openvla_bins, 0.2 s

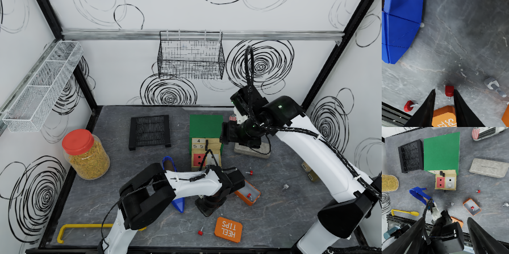R 138 46 717, -25 33 91, 97 15 21, 76. L 63 310 834, -9 61 79, 77 -46 44, 34. Camera 861, 1 -64 -76

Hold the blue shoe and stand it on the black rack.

128 128 128 128 128 128 208 113 135 105 120 165 130 94
